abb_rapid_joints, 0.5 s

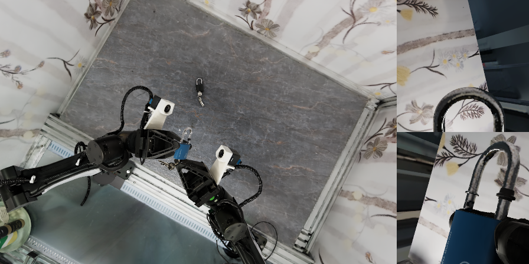R joints 58 75 41 70 -11 91, 175 39 429, 26 78 57, 30 50 -82, 17. L joints -36 60 34 64 21 -107, 212 58 437, 35 -75 55, -23 50 83, 37. Camera 234 31 920, 5 2 -100, 48 -87 1
T_ROB_R: MoveAbsJ [57.5,74.9,40.8,70.3,-11.4,90.5], vmax, fine, tool0;
T_ROB_R: g_MoveTo 17.2;
T_ROB_L: MoveAbsJ [-36.5,60.4,33.9,63.9,21.1,-107.1], vmax, fine, tool0;
T_ROB_L: g_MoveTo 36.9;

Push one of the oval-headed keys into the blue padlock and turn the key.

T_ROB_R: MoveAbsJ [55.1,63.0,53.5,21.6,-13.7,73.3], vmax, fine, tool0;
T_ROB_R: g_MoveTo 0.0;
T_ROB_L: MoveAbsJ [-37.5,63.2,31.7,70.2,20.4,-109.3], vmax, fine, tool0;
T_ROB_L: g_MoveTo 24.8;
